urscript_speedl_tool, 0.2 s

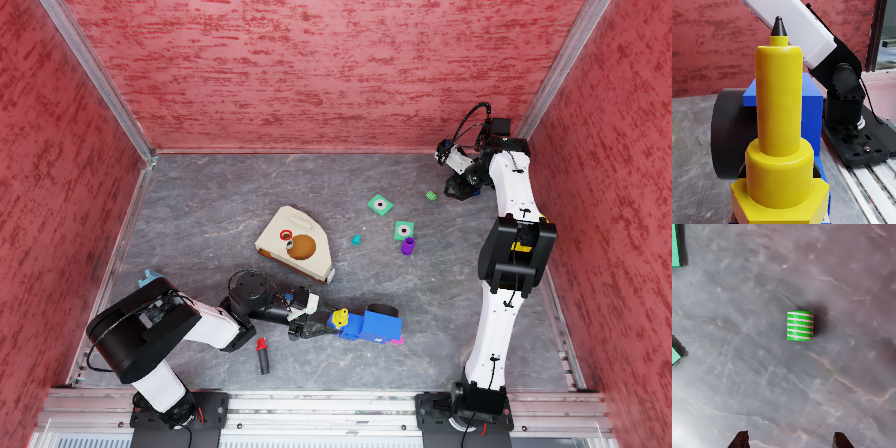R 304 810 605, -25 92 31, 76 -2 65, 35. L -5 780 240, 98 6 -18, -19 3 -98, 36. Camera 924, -1 85 52, 100 1 0

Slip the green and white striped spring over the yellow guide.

speedl(in_tool([-0.019, 0.008, 0.064, -0.01, 0.02, 0.00]), a=5) # right
rq_move(162) # right
speedl(in_tool([-0.014, -0.006, 0.006, 0.01, -0.04, -0.21]), a=5) # left
rq_move(255) # left
